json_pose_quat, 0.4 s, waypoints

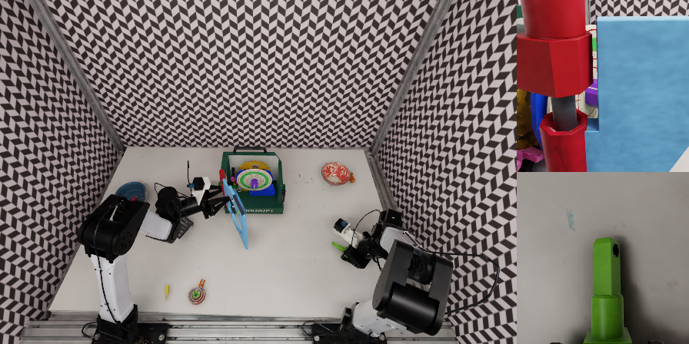R 242 -353 21, 25 28 -92, 71 -71 -2, 42. L 401 62 137, 41 -91 1, -91 -41 1, 42. Camera -109 -52 870, 64 0 -77, 0 -100 0
{"right": {"position": [0.242, -0.353, 0.021], "rotation": [0.083, -0.907, -0.375, -0.175], "gripper": 0.042}, "left": {"position": [0.401, 0.062, 0.137], "rotation": [0.387, 0.594, -0.379, 0.595], "gripper": 0.042}}

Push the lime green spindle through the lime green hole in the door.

{"right": {"position": [0.242, -0.355, 0.021], "rotation": [0.068, -0.909, -0.374, -0.172], "gripper": 0.044}, "left": {"position": [0.400, 0.062, 0.137], "rotation": [0.388, 0.595, -0.376, 0.595], "gripper": 0.000}}
